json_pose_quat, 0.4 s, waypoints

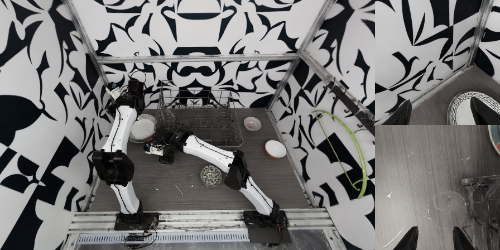R 263 184 140, 13 37 -92, 99 -13 8, 40. L 448 417 329, 40 80 -45, 85 -50 -13, 75. Camera -120 67 885, 63 -1 -78, -2 -100 0
{"right": {"position": [0.263, 0.184, 0.140], "rotation": [0.097, -0.731, -0.653, -0.174], "gripper": 0.040}, "left": {"position": [0.448, 0.417, 0.329], "rotation": [0.308, -0.757, -0.392, -0.423], "gripper": 0.075}}

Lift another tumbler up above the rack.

{"right": {"position": [0.258, 0.181, 0.134], "rotation": [0.094, -0.730, -0.658, -0.159]}, "left": {"position": [0.452, 0.418, 0.336], "rotation": [0.306, -0.743, -0.402, -0.439]}}
